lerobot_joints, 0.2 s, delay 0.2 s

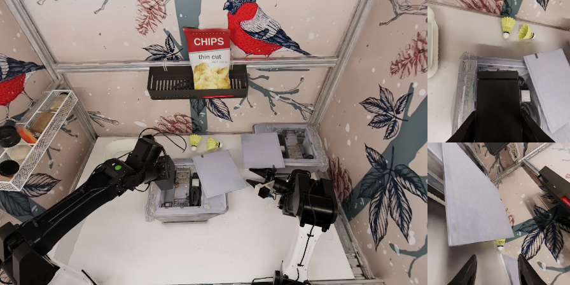R joints -15 116 39 74 -77 -61, 390 -242 123, 46 89 -2, 47 -23 85, 44. L joints -36 88 83 -45 -14 -36, 356 91 237, 64 -16 -75, 0 -98 21, 45. Camera -125 -85 900, 67 -1 -74, -3 -100 -1
{"right_j1.pos": -15.0, "right_j2.pos": 116.1, "right_j3.pos": 39.2, "right_j4.pos": 74.3, "right_j5.pos": -77.3, "right_j6.pos": -61.2, "right_grip.pos": 49, "left_j1.pos": -36.4, "left_j2.pos": 88.1, "left_j3.pos": 82.6, "left_j4.pos": -44.8, "left_j5.pos": -13.7, "left_j6.pos": -35.9, "left_grip.pos": 50}

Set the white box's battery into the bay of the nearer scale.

{"right_j1.pos": -14.9, "right_j2.pos": 117.2, "right_j3.pos": 38.5, "right_j4.pos": 74.2, "right_j5.pos": -77.5, "right_j6.pos": -59.8, "right_grip.pos": 49, "left_j1.pos": -36.5, "left_j2.pos": 88.4, "left_j3.pos": 83.0, "left_j4.pos": -45.3, "left_j5.pos": -13.5, "left_j6.pos": -35.7, "left_grip.pos": 0}
